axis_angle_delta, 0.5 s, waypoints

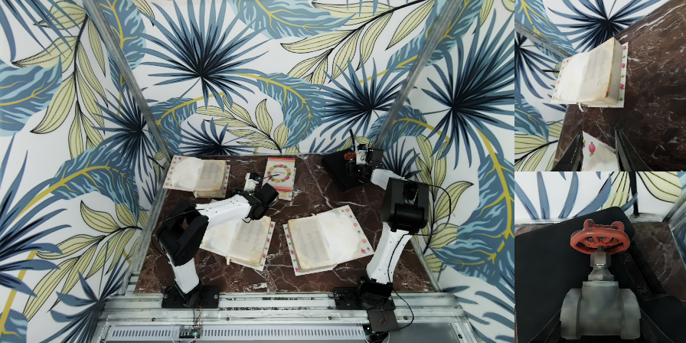R 547 -403 83, 74 -1 -68, -2 -100 0, 58. L 363 163 145, 73 54 -41, 13 -71 -70, 32. Camera -140 45 879, 64 3 -77, 1 -100 -3

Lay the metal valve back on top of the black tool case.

right position: 0.7 0.3 0.0; rotation: -0.09 -0.96 0.26 2.3; gripper: 1.7
left position: 0.0 0.0 0.0; rotation: -0.40 0.88 0.26 0.1; gripper: 3.2
